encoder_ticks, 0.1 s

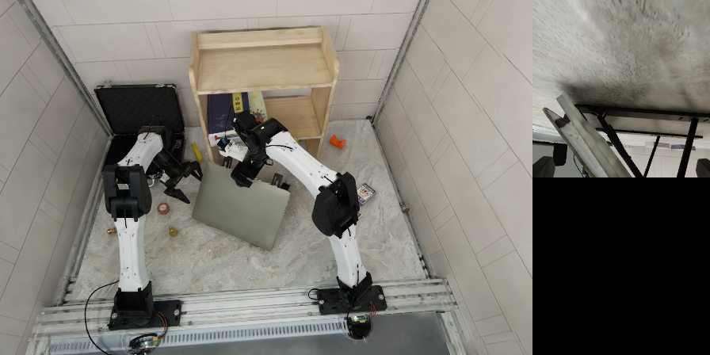R joints 36 119 119 -72 -7 -22, 369 -12 184, 19 27 -94, -86 51 -2, 92. L joints -4 138 119 -90 34 -62, 386 179 72, -33 -53 -78, 88 -47 -6, 93. Camera -182 -38 956, 56 -4 -83, -7 -100 0
2455,3400,3403,1233,1970,1794,92,1997,3618,3400,1024,2432,1339,93

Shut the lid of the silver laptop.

2456,3398,3355,1260,1916,1780,93,1983,3626,3387,1012,2459,1326,93
